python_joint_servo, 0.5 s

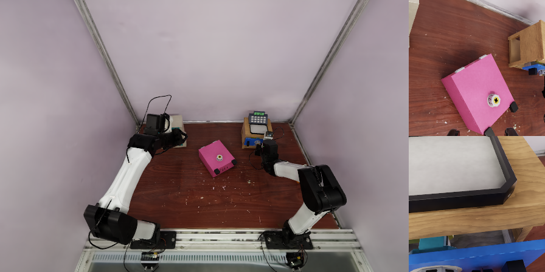R joints 13 98 46 26 21 10, 464 -275 105, 88 -19 -42, -21 -98 -1, 0. L joints -12 80 85 -47 19 -30, 368 174 289, 61 -46 -65, -4 -83 55, 35. Camera -112 59 873, 64 1 -77, 0 -100 -2
right.servo_j([0.223, 1.704, 0.799, 0.450, 0.360, 0.179])
right.gripper.move(0.000)
left.servo_j([-0.203, 1.398, 1.481, -0.822, 0.326, -0.515])
left.gripper.move(0.035)

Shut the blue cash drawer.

right.servo_j([0.206, 1.760, 0.859, 0.456, 0.335, 0.151])
left.gripper.move(0.036)
